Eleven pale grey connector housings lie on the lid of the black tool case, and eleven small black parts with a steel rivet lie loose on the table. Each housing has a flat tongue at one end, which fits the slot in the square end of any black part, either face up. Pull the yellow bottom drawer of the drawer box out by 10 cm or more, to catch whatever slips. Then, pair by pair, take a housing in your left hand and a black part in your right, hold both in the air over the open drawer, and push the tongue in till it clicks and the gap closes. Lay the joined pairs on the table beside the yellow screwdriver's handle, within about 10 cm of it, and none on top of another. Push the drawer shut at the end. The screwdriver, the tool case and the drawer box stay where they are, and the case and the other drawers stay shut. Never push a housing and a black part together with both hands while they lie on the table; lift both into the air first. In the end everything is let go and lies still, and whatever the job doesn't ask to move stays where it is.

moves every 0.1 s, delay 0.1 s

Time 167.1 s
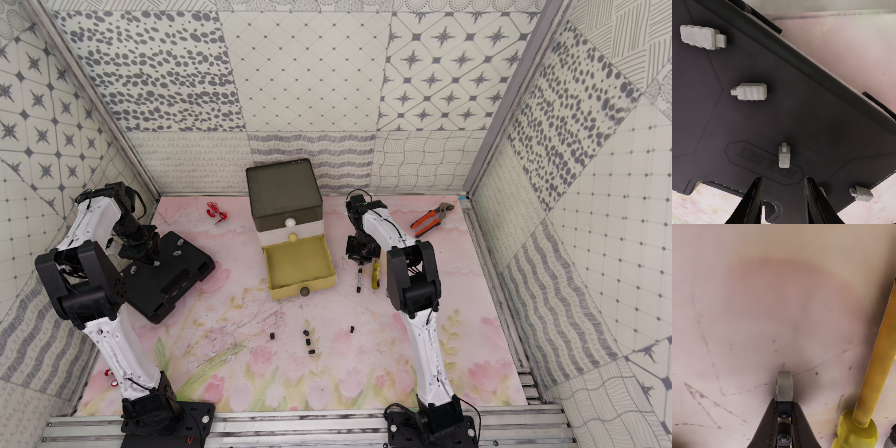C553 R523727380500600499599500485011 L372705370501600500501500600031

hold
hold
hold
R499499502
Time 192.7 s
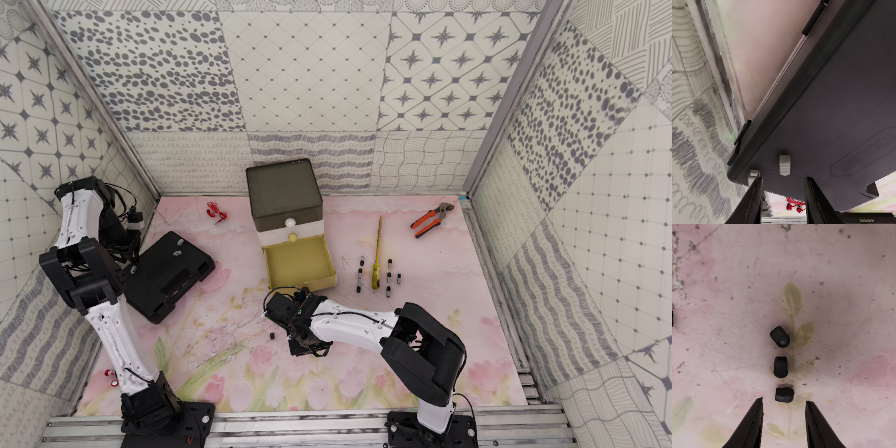C553 R485719315495599513596501526031 L357704367500598482600499498032

R499506502
R500507501
R500507501
R501506500
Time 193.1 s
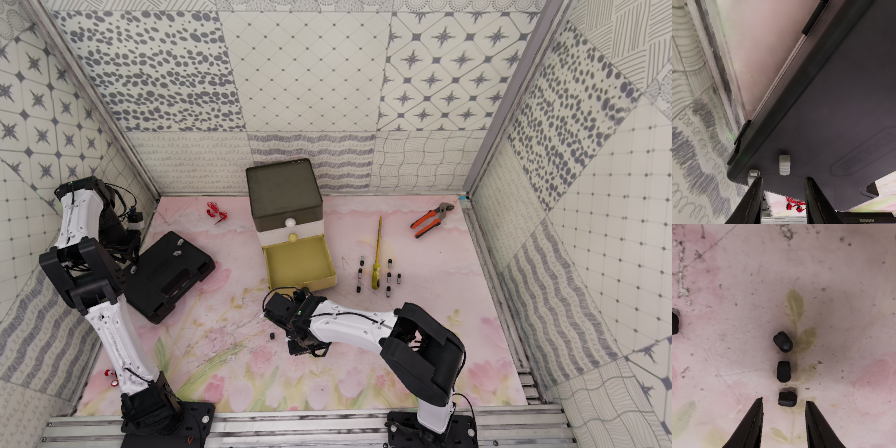C553 R485719316495599515597501526031 L357704367500598482600499498032

R501503500
hold
hold
hold
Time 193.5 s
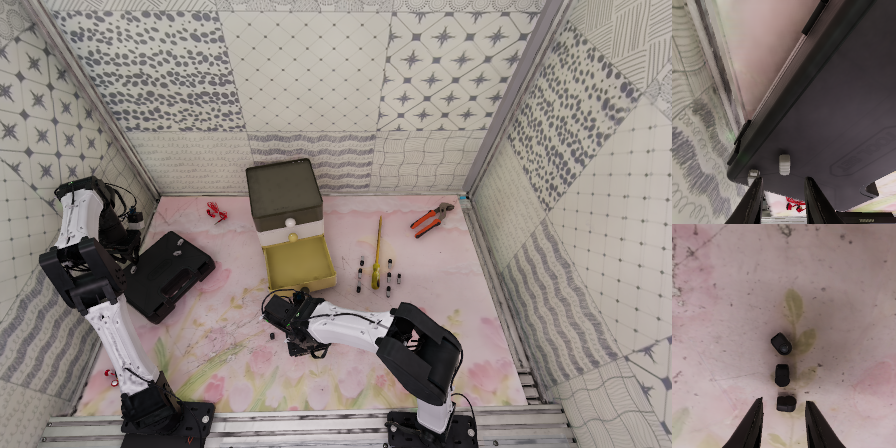C553 R485720316497599516597499526031 L357704367500598482600499498032

hold
R499504501 L500504499
R498508502 L500508498
R498508502 L500508498
R499508502 L500510498
R499507502 L499509500
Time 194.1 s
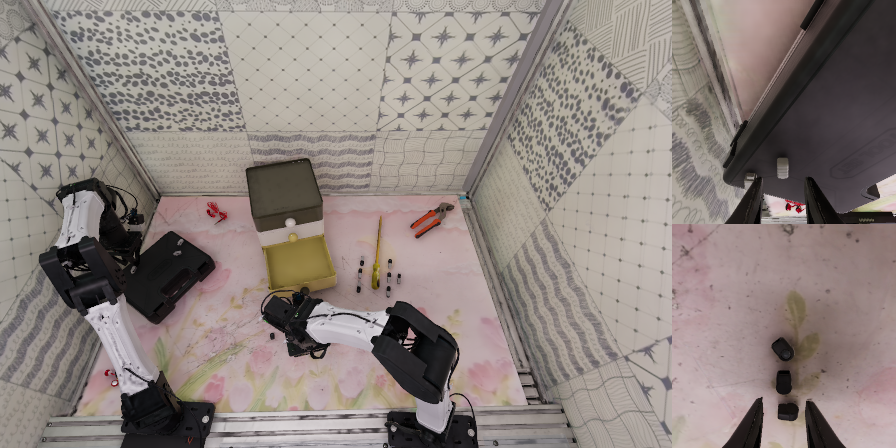C553 R485722316497599516597499526031 L357706366501598481600499498032

R499508503 L499510499
R500507503500500501500 L499508500
R500507503 L498508500
R500508503 L498508501
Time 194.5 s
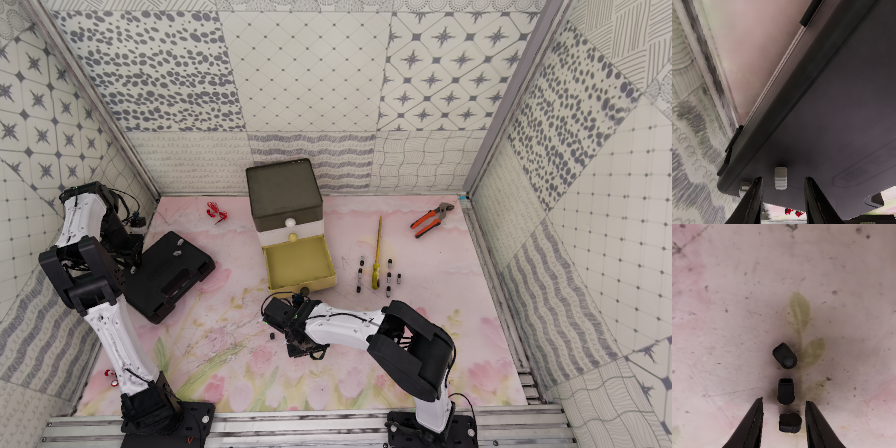C553 R484725316497599516597499526031 L357708366501598481600498498032

R500506503 L498507500
R501504503 L498505500
R501501503 L498503500
R501500503 L498502499
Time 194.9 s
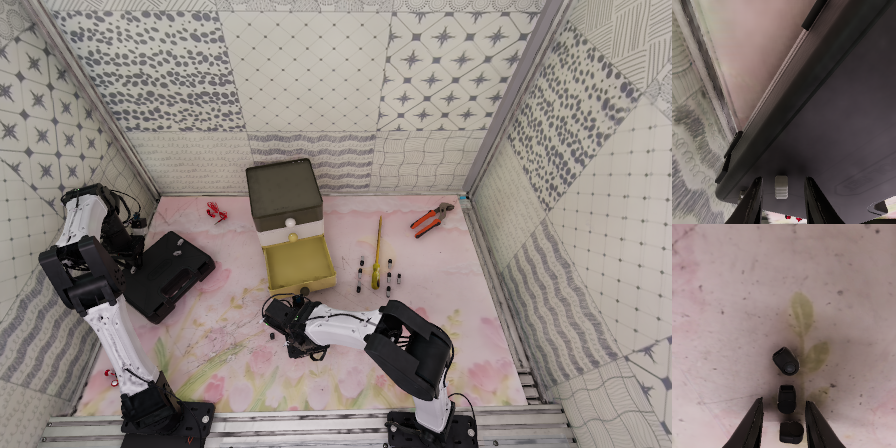C553 R484726316496599516597499526031 L357710366501598481600499498032

R501500502 L499502499
R501500502 L499501499
L498501500
hold
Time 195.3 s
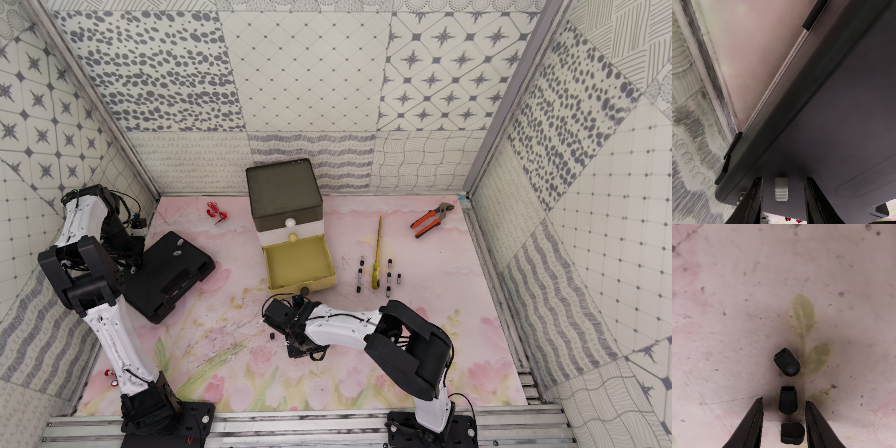C553 R484726316496599516597499526031 L357710366501598482600499498032

hold
hold
hold
hold
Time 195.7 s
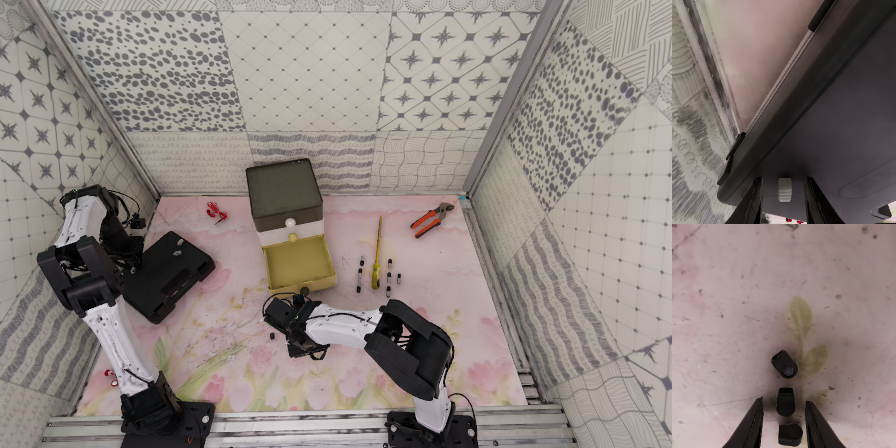C553 R484726317496599516597499526031 L357710366501598483600499498032

hold
R500501499499500501487 L501501500499500500484
R500502500499500500487 L501502500499500500484
R500503500499500500487 L501502500499500500485
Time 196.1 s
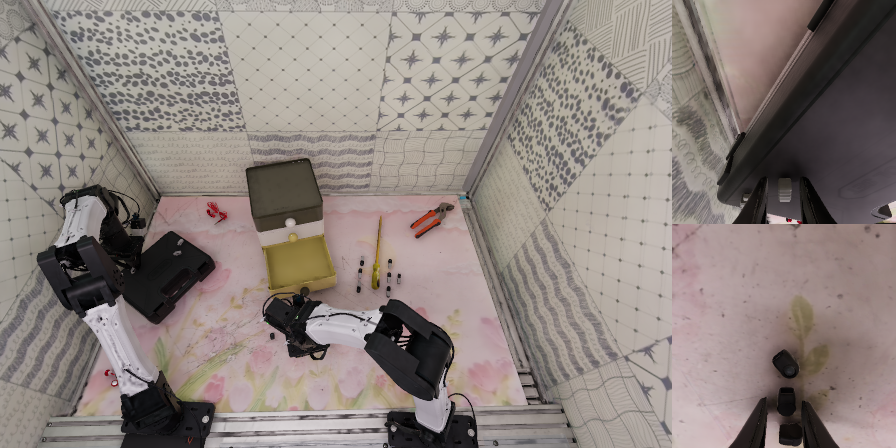C553 R484726317496599516596500526023 L357710366501598483600499498021

R500503500500500500494 L501503500499500500494
R499502500500500500492 L501503500499500500494
R500501500500500500495 L501503500
L501503500
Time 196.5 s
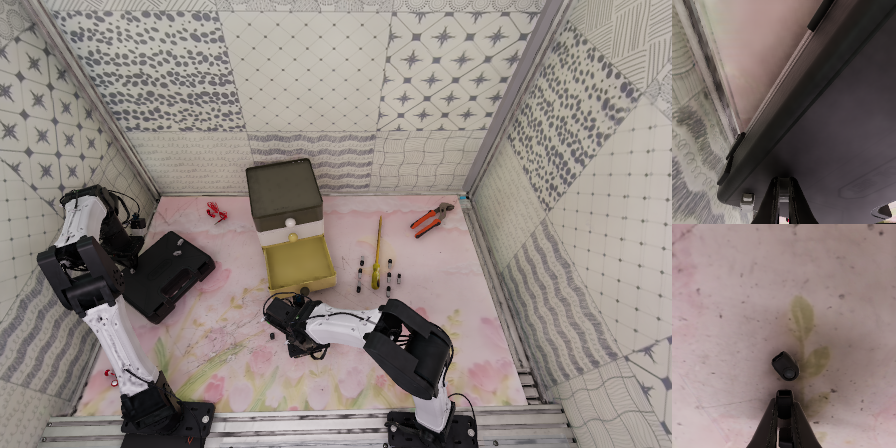C553 R484727317496599515597500526011 L357710366501598483600499498008

L501503500
L501503500
R500496500500500500489 L502495500499501500492
R500491500500500500489 L504487500499501500492
R499482501503498501490 L516473499503502498493
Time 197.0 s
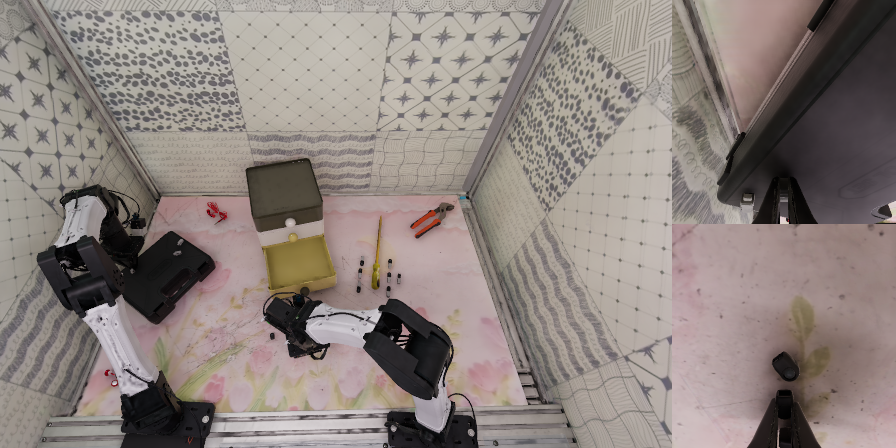C553 R484727317496599516597500526011 L357710366501598482600499498008

R498472503506496502490 L528460499507503497493
R493459511517491507490 L552454505520504491493
R489448519528488511490 L571451512531504485493
R481441528539486515490 L582455518542504478493
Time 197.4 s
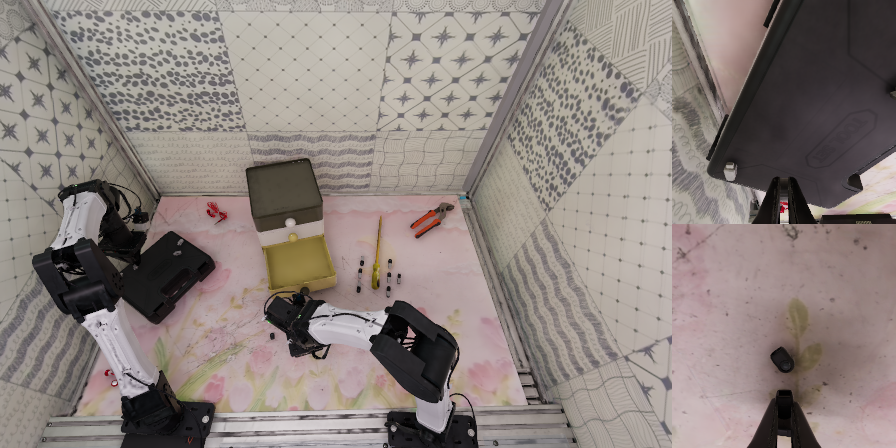C553 R485723318493598521595500530011 L366701365503599490600496494008

R474439535547486517490 L584458528551505473493
R472441540549490518490 L585465527551509470493
R472440542550494518490 L586466527551513469493
R472438543550499519490 L587464526550519468493
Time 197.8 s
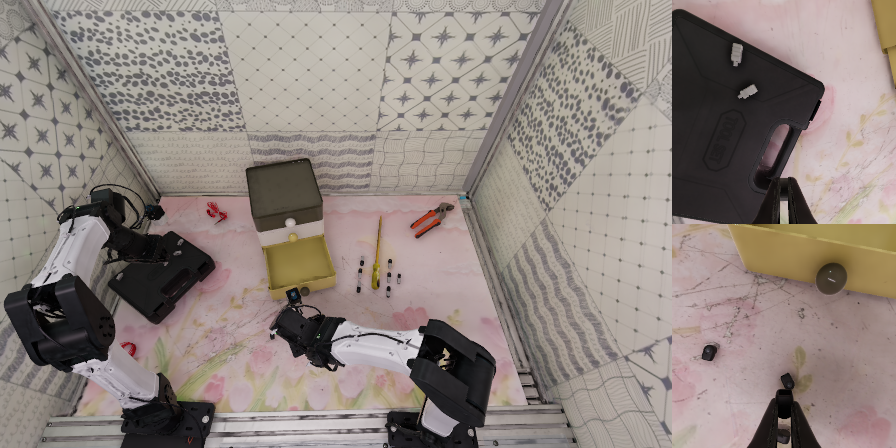C553 R481712324477582552590498544011 L392691362526592528596478483008

R472435543549503520490 L588461523549524467493
R475435543547508520490 L588458519548530467493
R478437542545512519490 L589456514547534468493
R483450539540516515490 L588458508544540468493
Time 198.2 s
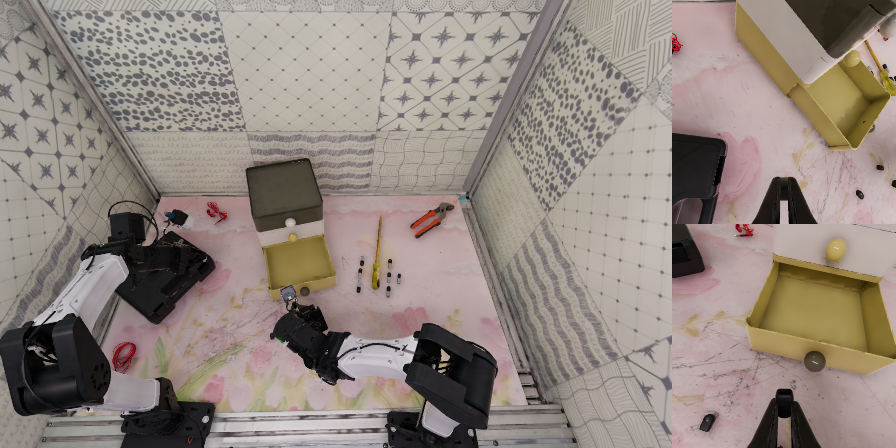C553 R475702335468551580590489543011 L418687363559564549580463452008

R488457535536518513490 L587460502541543469493
R491462533530520511490 L579467500535543472493
R490462532527520511490 L574479497527543474493
R492461530523519512490 L560484496521538479493
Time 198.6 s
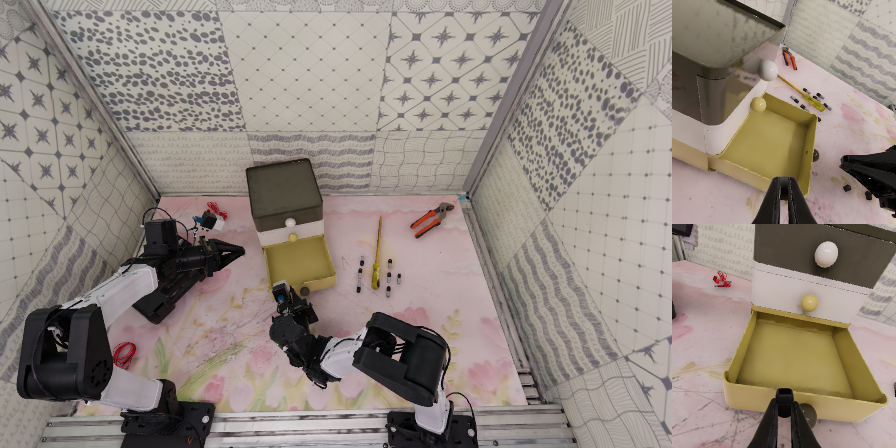C553 R472700345479524595594480526011 L445682363589530534543466416008

R497466526519519512490 L550484496518534482493
R502471519514515511490 L534478500518526485493
R504475514511513510490 L524478500517520488493
R504478508507508509490 L513483499513513491493
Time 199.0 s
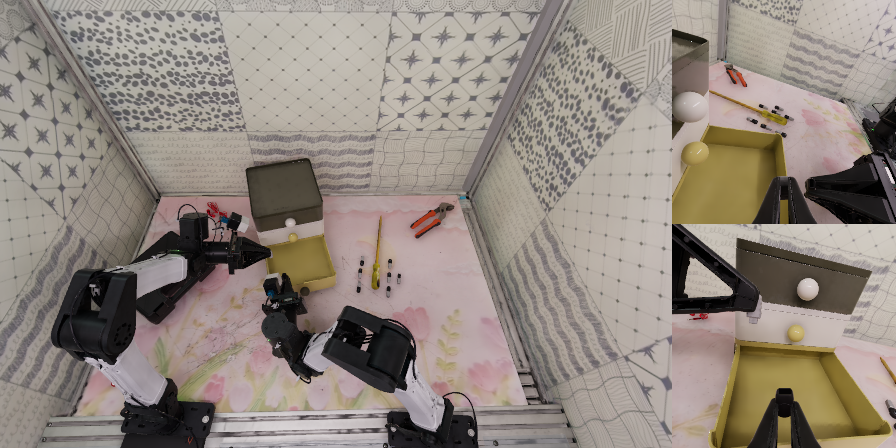C553 R469697352492508599598481510011 L460682362599513507511471405008

R502481504505505508490 L507488499510509494493
R501484503504503507490 L504490501508506496493
R500485503504503507490 L503493502506505497493
R499486502503502507490 L502494502505504497493
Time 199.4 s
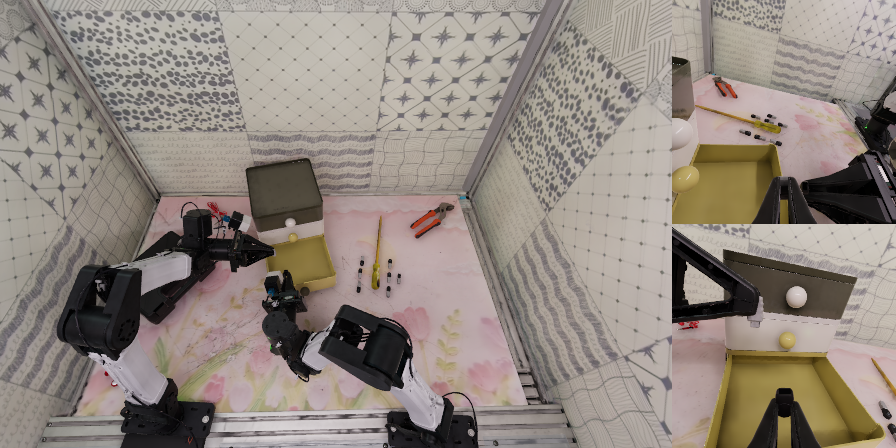C553 R470695353496505600598482505011 L462680362600509502504476403008

R499489502503502505490 L502496501504504497493
R500494501501501503490 L502497501503503498493
R500496500 L502497501502502498493
L501496501
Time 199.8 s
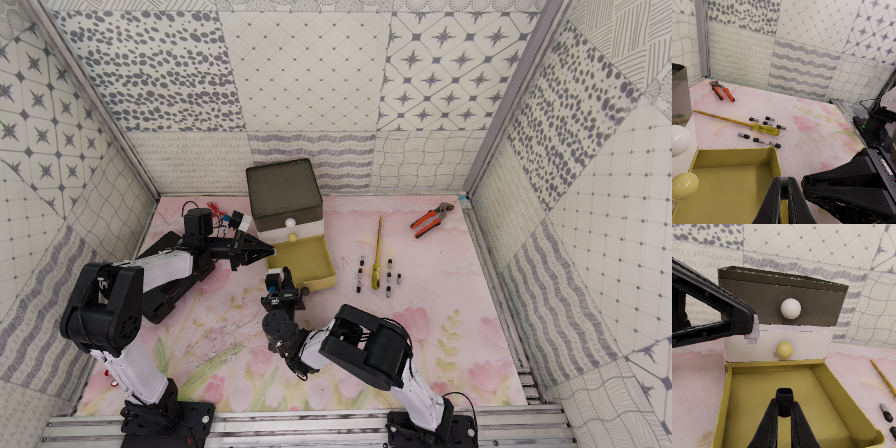C553 R470692354498502600599487503011 L462679362600507500501478402008

hold
hold
hold
hold
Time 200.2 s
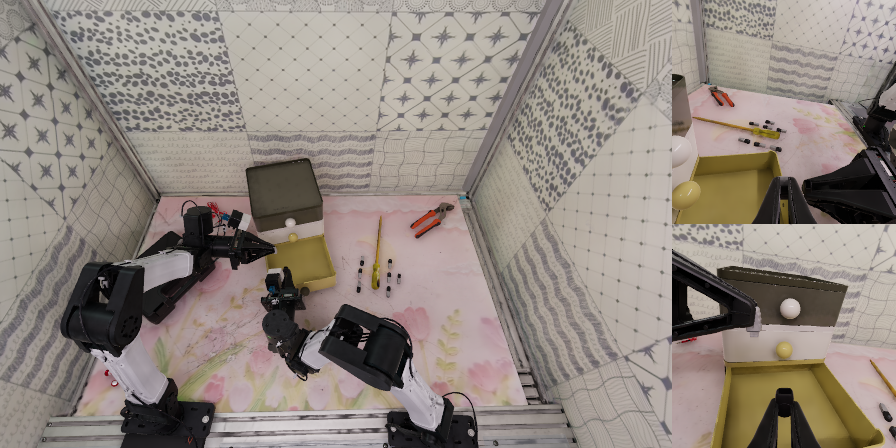C553 R470692354498502600599487502011 L463678362600506499500481402008

L500502500
L500502500
L500502500
R499498500 L500502500
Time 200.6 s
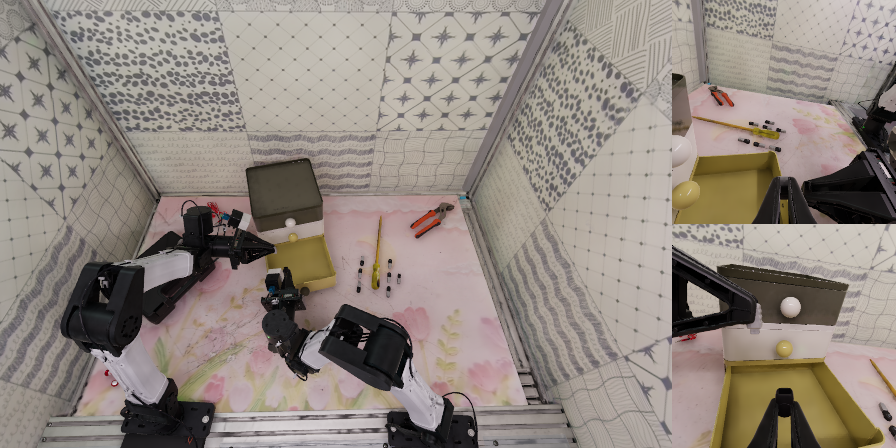C553 R470692354498503600599486502011 L463678362600506499500480402008

R499498500 L500502500
R499497500 L500502500
R500498500 L500502500
L500502500
L500502500
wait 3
R499498502 L501502498
R497497503 L503502496
R494497507 L506503493
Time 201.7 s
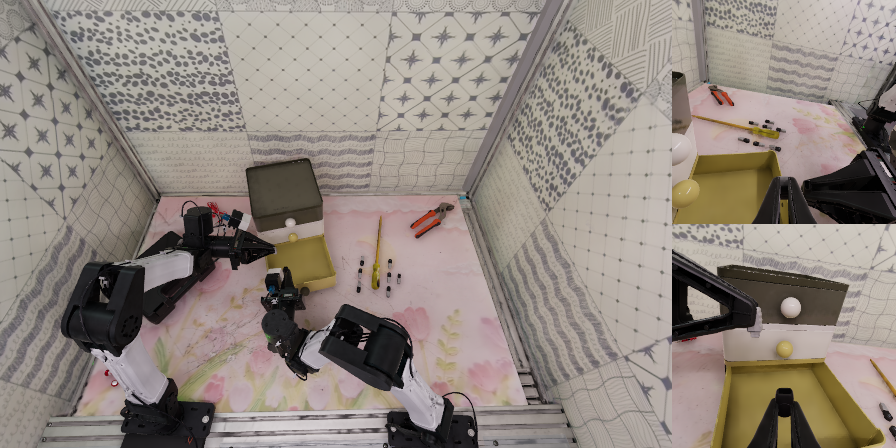C553 R470692354498503600599487502011 L463679362600506499500480402008

R492497510 L509501491
R493500510 L508499493
R494505507 L506495495
R495509504498499496490 L503491498503500499493
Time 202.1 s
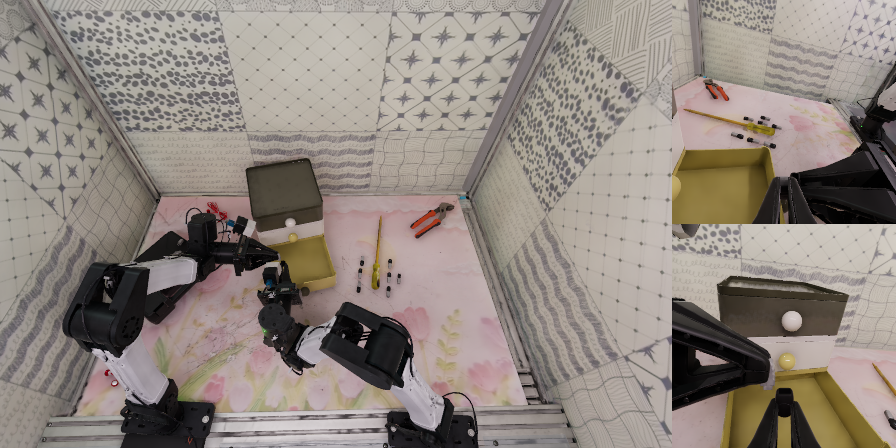C553 R468688357500501600599490501011 L465682359600507499500477403008

R495511502498499496490 L503491498503501499493
R495512501498498496490 L503490497503501499493
R495511500498498497490 L503491496503501499493
R495511500498498497490 L503491496503502499493
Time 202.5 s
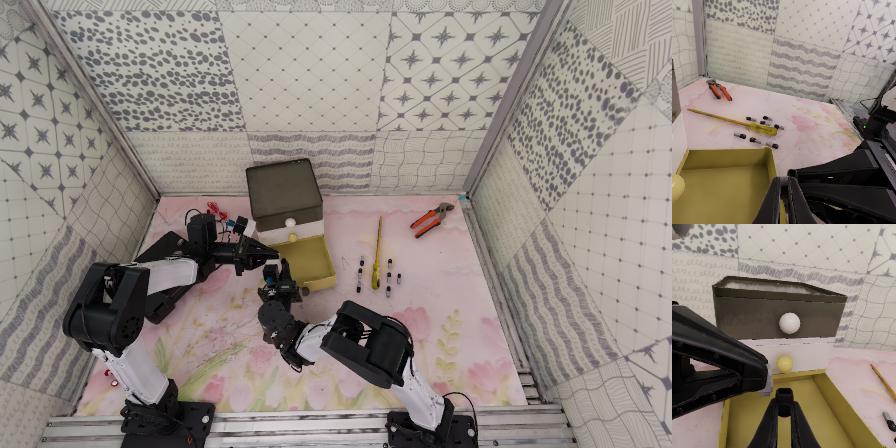C553 R469688358501501600599489499011 L465682360600507500502478403008

R495511500499498497490 L503491495502502499493
R495510500499498497490 L502491496502502499493
R495509500499498497490 L502491496502502499493
R495508500499498498490 L502492496502502499493
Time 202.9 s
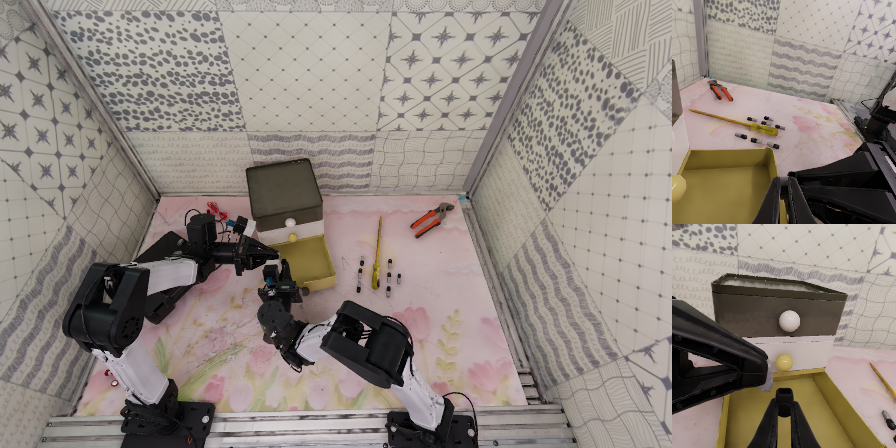C553 R469689358501502600599489499011 L465682360600507501502478402008

R495507500499497498490 L502494496
R496503499 L501497498
R501498499 L496501503
R504498499 L495502505
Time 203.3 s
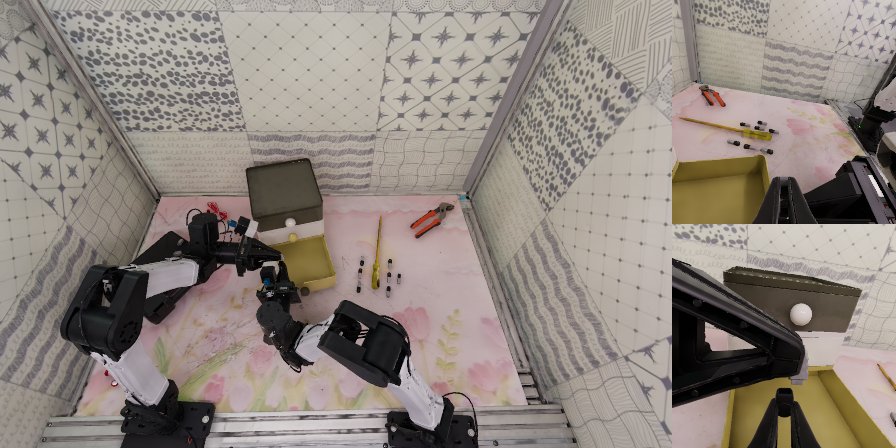C553 R467691358497503600599486503011 L467679357600506497498480402008

R504498499 L496502504
R504498499 L496502504
R504498499 L497502504
R503498499 L499502502
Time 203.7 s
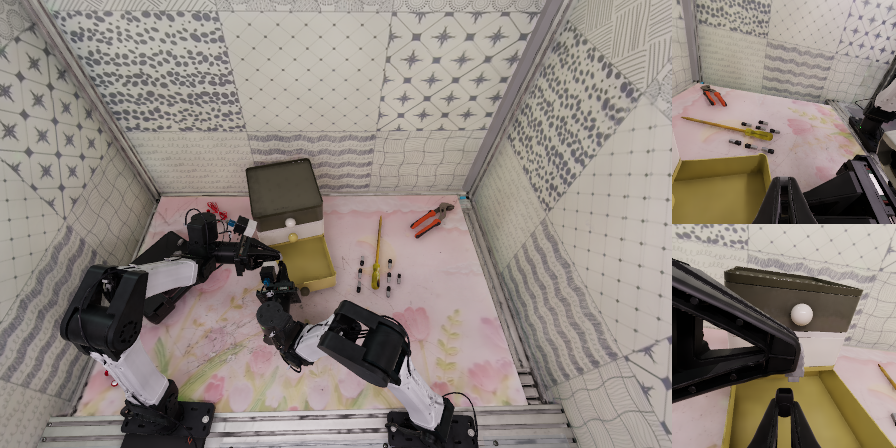C553 R467691358497503600599486504011 L466679358600506498499480402008

R503498499 L500502502
R502498499 L500502501
R502498499 L500502501
L500502501
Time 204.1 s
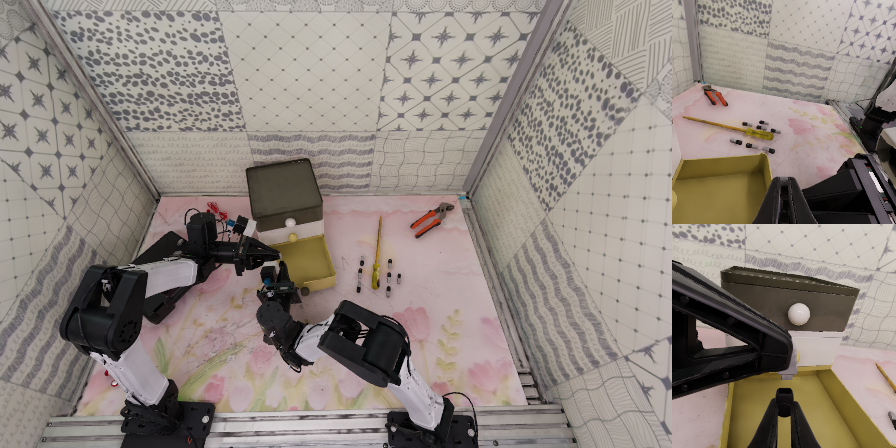C553 R467691358498503600599486502011 L466679358600506498499480402008

L500502501
L500502501
L500502501
L500502501
R500498500
R500497500
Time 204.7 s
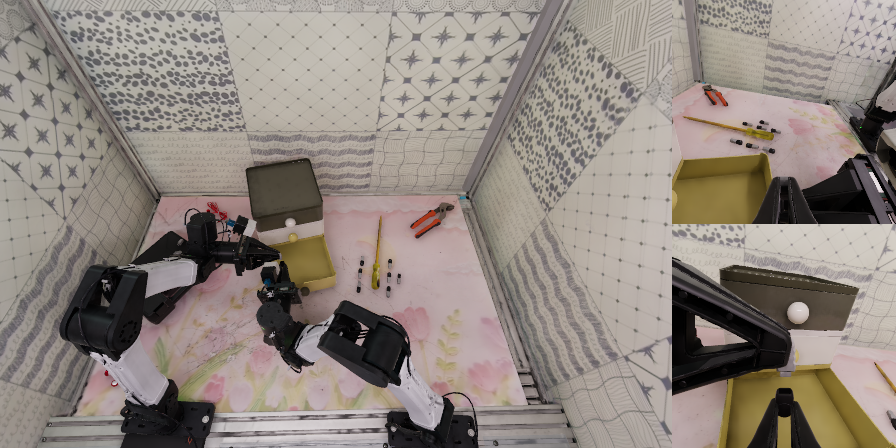C553 R467691358498503600599486502011 L466679358600506498499480402008

R500497500
R499497500 L501502500
R499496500 L501503499
R499495500 L502504498
R499494501 L502506498
R498494501 L502507497
R498495501 L502508497
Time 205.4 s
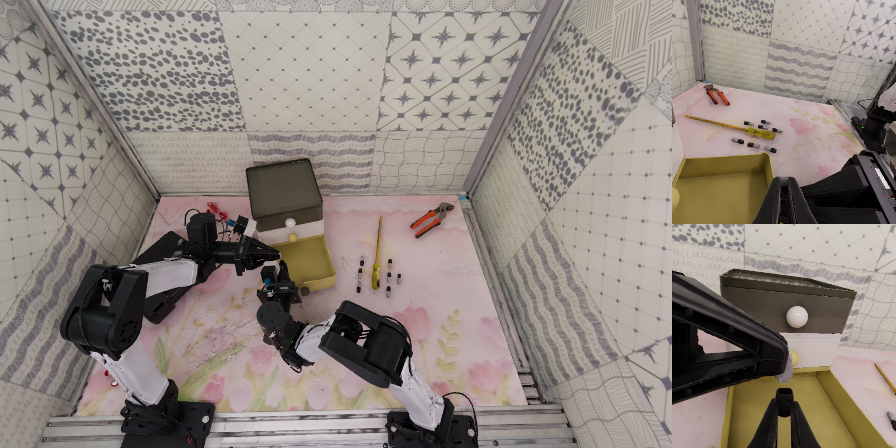C553 R467690358498503600599487502011 L466680359600506499500480402008

R497484502502500504490 L502514495495501501493
R497470504505500510490 L502521493491501502493
R497453504508500516490 L502529490486500503493
R497439505512500522490 L502536488481500505493
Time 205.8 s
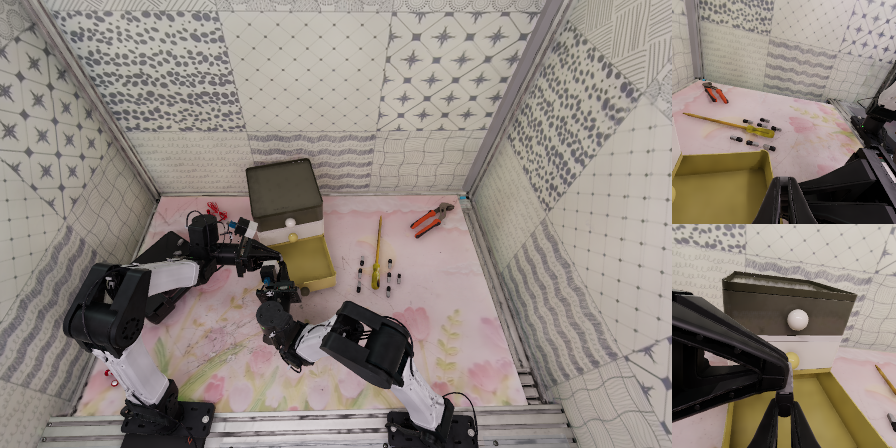C553 R467689357498503600599487503011 L466682358600506498500479402008

R499421504515500530490 L501546484476499506493
R501403504519500537490 L500555481470499508493
R505384502523500544490 L500565476464499509493
R509366501527499551490 L500574471459498511493
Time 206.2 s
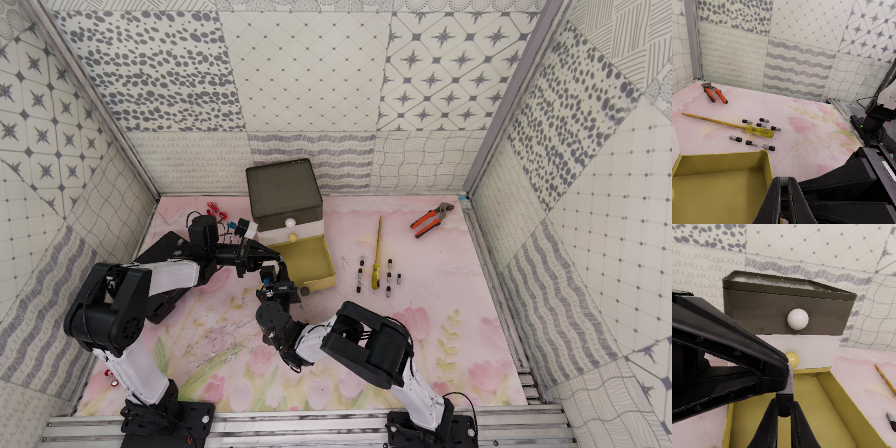C553 R467689357498503600599487503011 L466682358600506498499479402008

R509367501527499551490 L500573472459498511493
R509367501527499551490 L500572472460498511493
R504402503520500537490 L500553481471498508493
R499436505512500524490 L500533489482498505493
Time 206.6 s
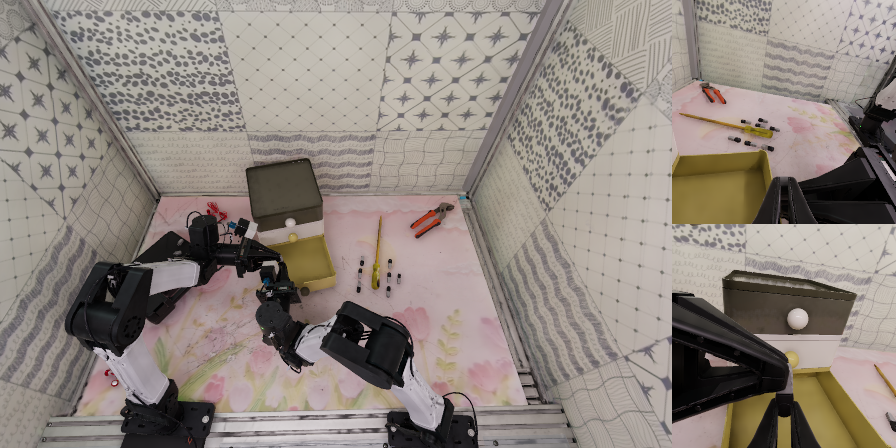C553 R467689357498503600599487502011 L466682358600505497498479402008

R499469504506501511490 L500515495492499503493
R500502503499501498490 L500496500503499500493
R500500503 L500497499
R500498504 L500497499
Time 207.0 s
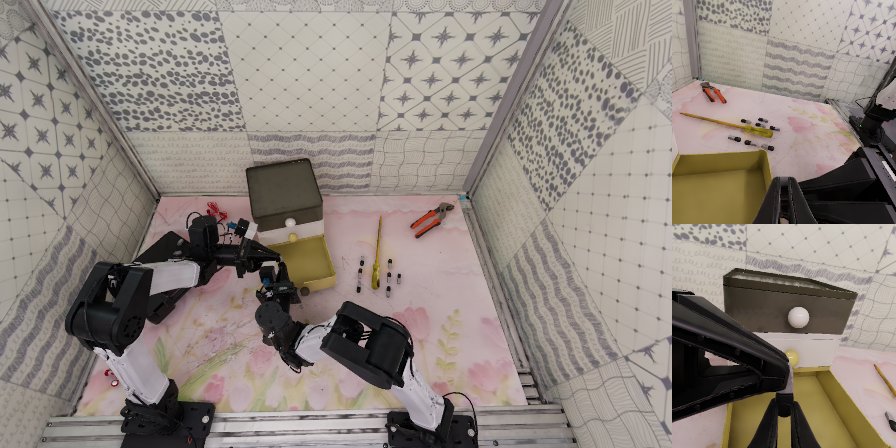C553 R467690357498504600599486503011 L466682358600505497499479402008

R500497504 L501498499
R500497504 L501498499
R499497504 L501498499
R500497504 L501498499
R499497503 L501498499
R499497503 L501498499
R499497502 L500498499
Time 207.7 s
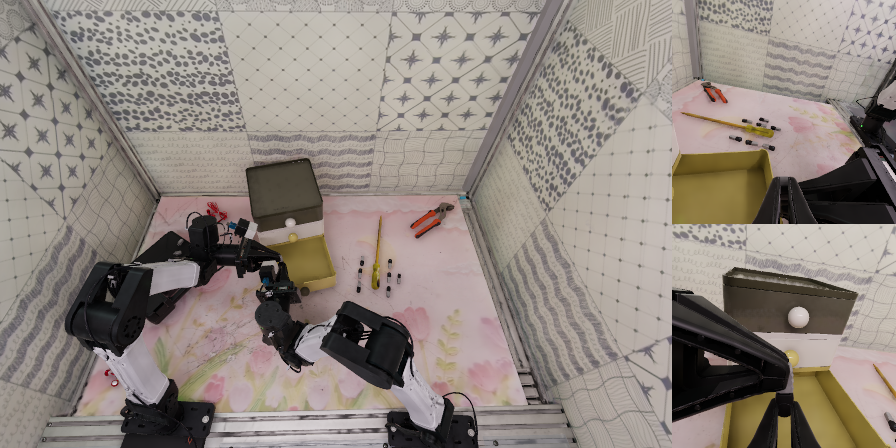C553 R467689357498504600599485502011 L466682358600505498499479402008

R499498502 L500499498
L500500498
L500500498
L500500498
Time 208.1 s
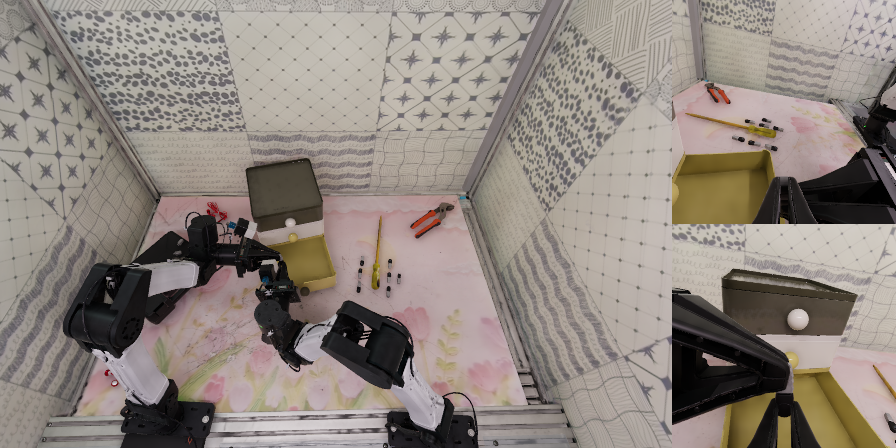C553 R467689358499504600599486502011 L466682359600506500501480402008

L500500498
L500500498
L500501498
L500501498
L500500498
L500500498
L500500498
L500501498
L500501498
L500501498
L500501498
hold
R501507498 L499493500
R502515497 L498485503500500500493
R503522496 L498478504
R505530495 L498472506
R506534495498501497490 L499475506
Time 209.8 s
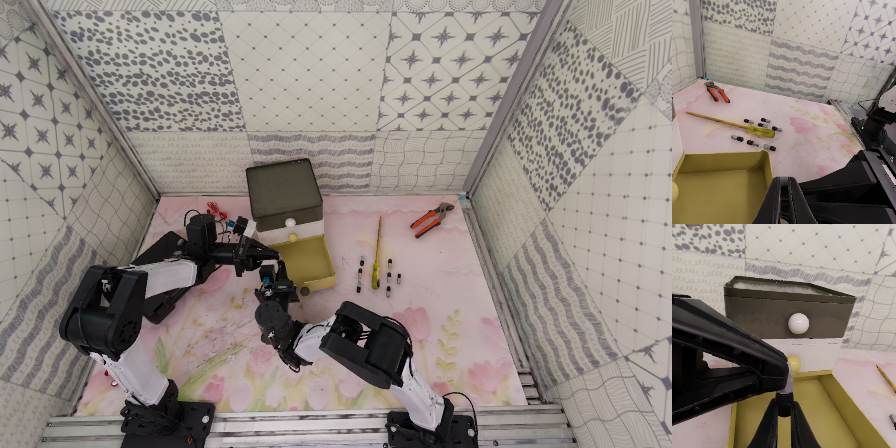C553 R466688357498501600600491502011 L466680358600507500501477403008

R507536496497501494490 L499476505503501499493
R507531497497501493490 L500483505504501499493
R507523497497501493490 L500489507505500499493
R507517498497501493490 L501494507506499500493
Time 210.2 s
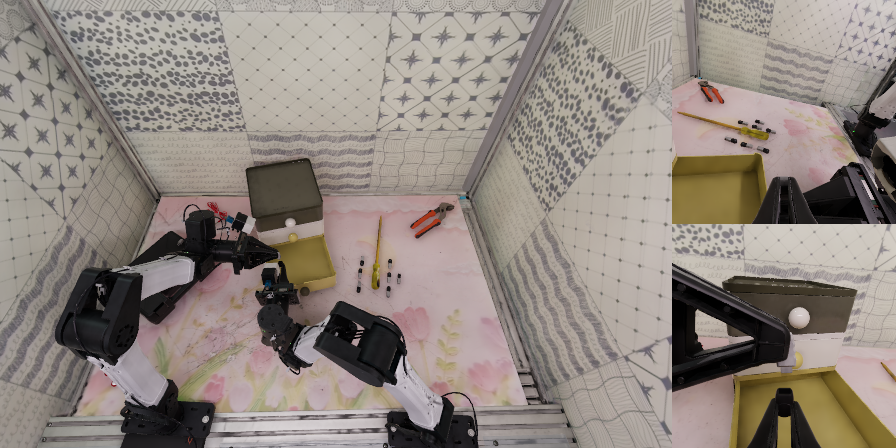C553 R466690357498500600600493502011 L465677357600506497499474403008

R506515498496501493490 L501497507507499500493
R506512499496501493490 L501501507507498500493
R505508499496501493490 L501504507506498500493
R505505500497501493490 L501506507506498500493
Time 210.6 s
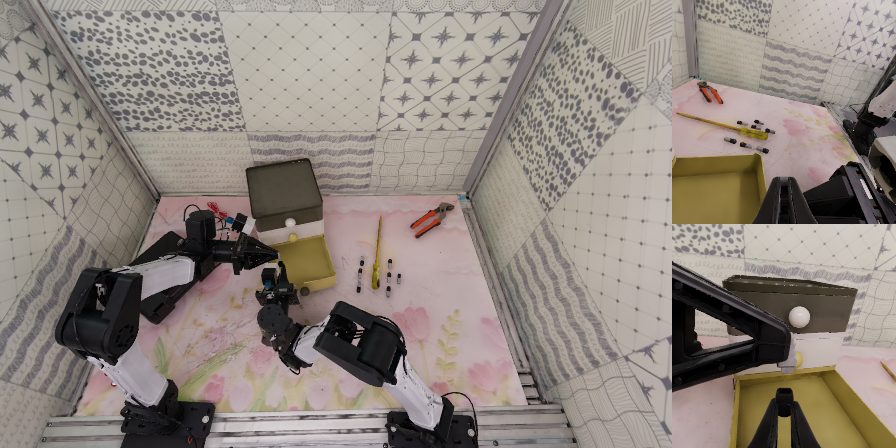C553 R466691357498500600600492502011 L465678357600506497498475403008

R504501500497500494490 L502506507505498500493
R504501499498500495490 L501505509505498500493
R504503499498500496490 L501503509505498500493
R504505499498500496490 L501502509505498500493
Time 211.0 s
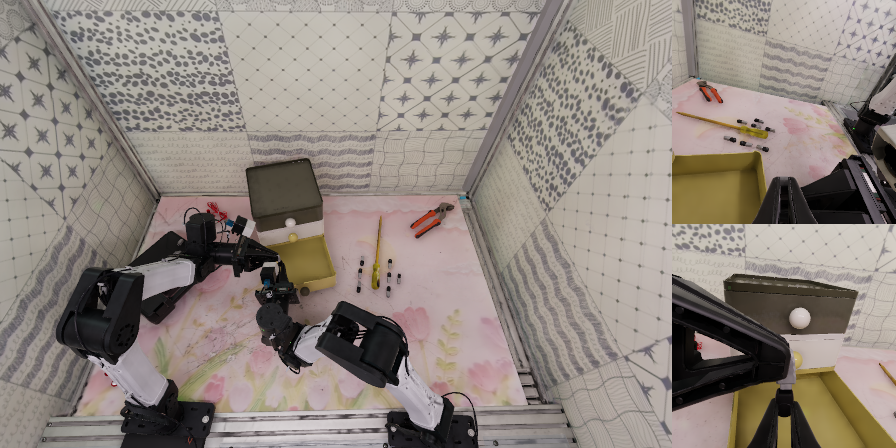C553 R466690357498501600600491502011 L465679356600506497498476403008

R504506499498501495490 L501501509505498500493
R504506499498501495490 L501501509504498500493
R504506499498501495490 L501501509504498500493
R504506499498501496490 L501501508503498500493
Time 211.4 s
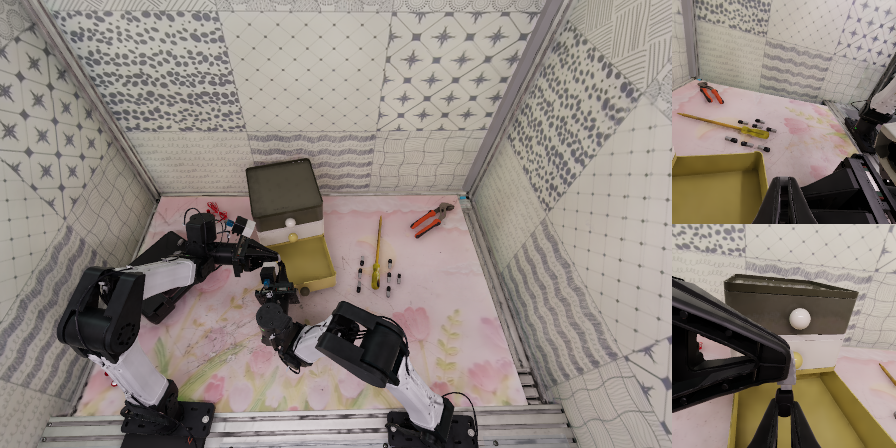C553 R466690357498501600599490502011 L465679357600506497498477403008

R504505499498501497490 L501499507503498500493
R504504499 L500498506
R503504499 L500498505
R502503499 L500499504
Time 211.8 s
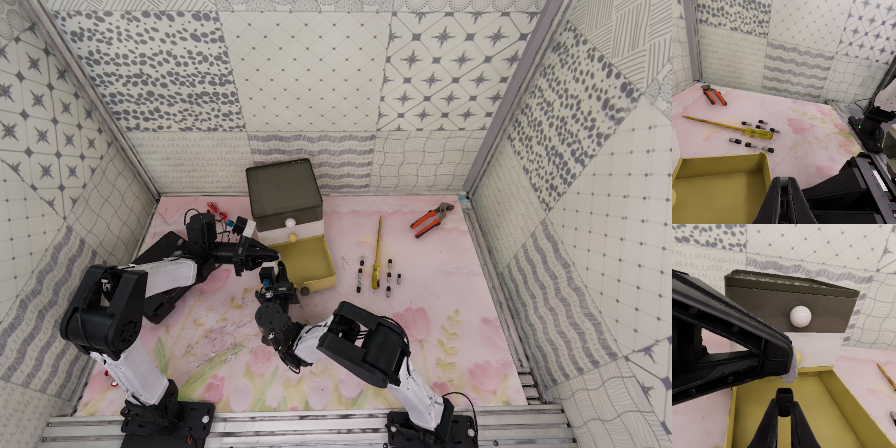C553 R466690357498503600599487502011 L466680358600505498499480402008

R502502500 L500499503
R501501500 L500499502
L500498502
hold
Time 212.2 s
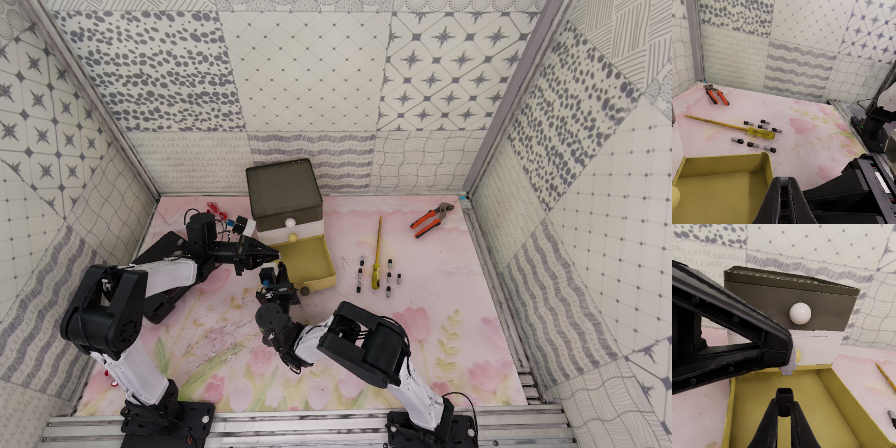C553 R467691357498503600599486503011 L466680359600506499500480402008

hold
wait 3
R500498500 L500502499
R501497501 L500503499
R500495501 L500504498
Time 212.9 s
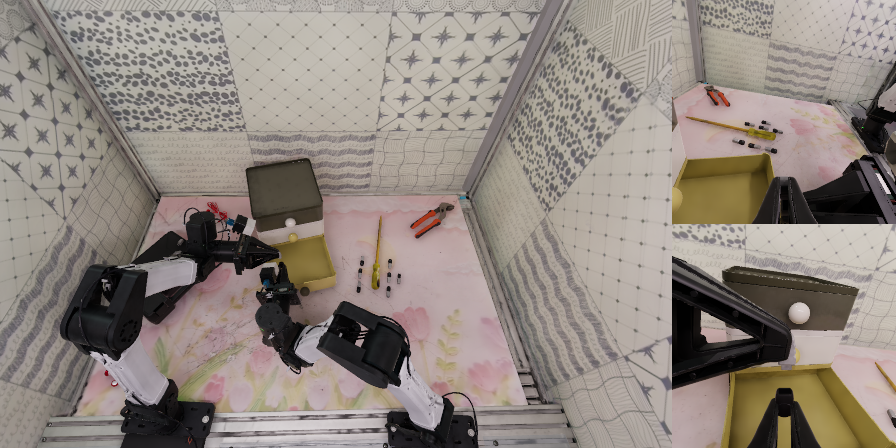C553 R467691357498503600599486502011 L466679359600506499500481402008

R500494501 L500505498
R499494501 L500506498
R499494501 L500507497
R498482502503500505490 L500514495496500501493
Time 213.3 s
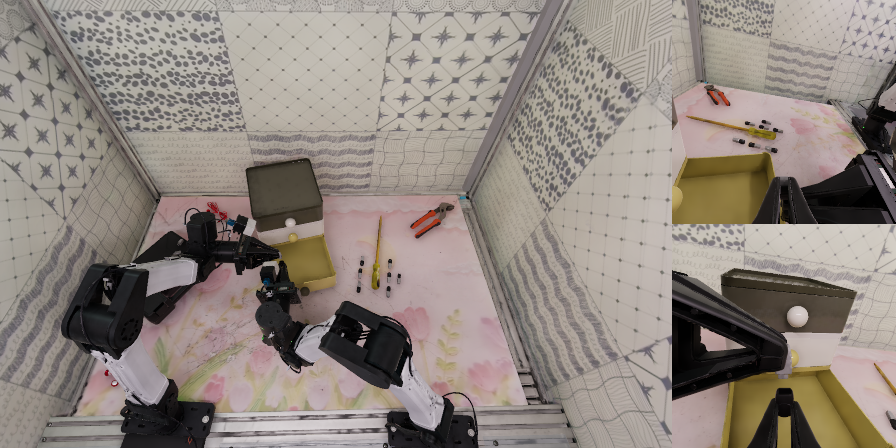C553 R467690357499503600599487502011 L466680359600506499500480402008

R497469503506500510490 L500521493491499502493
R497453503509499517490 L500531490486499504493
R497436503512499523490 L500540488481498505493
R499421502516499529490 L499545486477498506493
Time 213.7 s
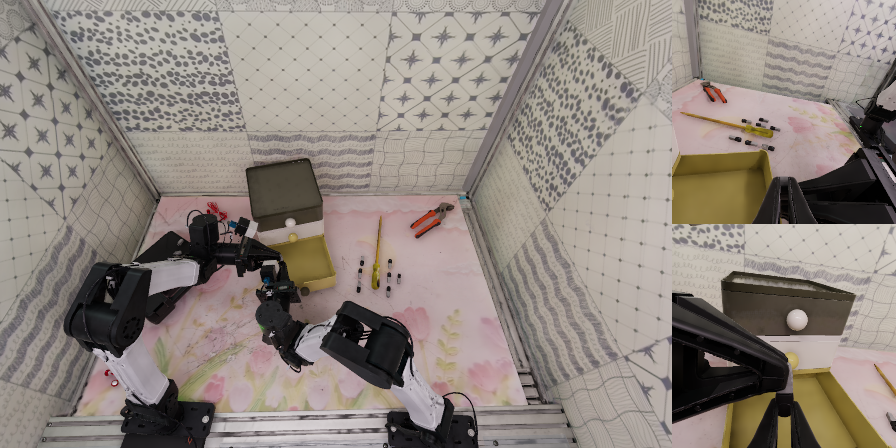C553 R467689357498503600599487502011 L466682358600506498499478402008

R501403502520499536490 L499555482471497508493
R505385500523499544490 L498564477466497510493
R509367498527499551490 L497574472460497511493
R509368498527499550490 L497573473461497511493
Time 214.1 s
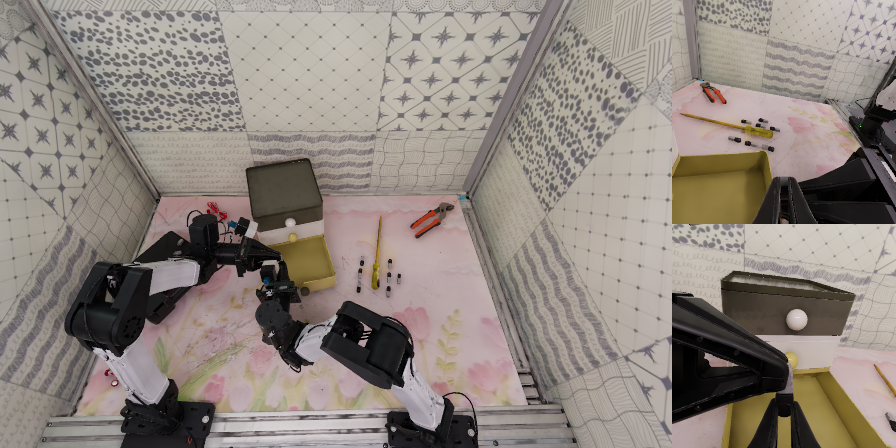C553 R467689357498503600599487502011 L466682358600505497498479402008

R509368498527499550490 L497572473461497511493
R503402501520499537490 L498553482472497508493
R498436503513500524490 L498533490483497505493
R499469502506500511490 L498514495493498503493
